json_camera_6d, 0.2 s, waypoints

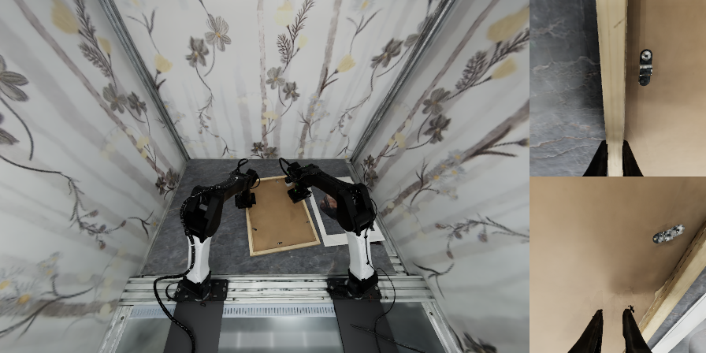R 170 133 870, -3 63 78, 89 -34 30, 19. L -97 169 862, 0 65 76, 99 -12 11, 14. Camera 802, 1 -63 -77
{"right": {"position": [0.170, 0.133, 0.870], "rotation": [-0.453, -0.699, 0.553, 0.891, -0.337, 0.303], "gripper": 0.019}, "left": {"position": [-0.097, 0.169, 0.862], "rotation": [-0.162, -0.754, 0.636, 0.987, -0.122, 0.107], "gripper": 0.014}}

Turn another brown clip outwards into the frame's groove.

{"right": {"position": [0.173, 0.108, 0.892], "rotation": [0.035, -0.782, 0.622, 0.999, 0.030, -0.018], "gripper": 0.018}, "left": {"position": [-0.097, 0.169, 0.862], "rotation": [-0.162, -0.754, 0.637, 0.987, -0.122, 0.106], "gripper": 0.000}}
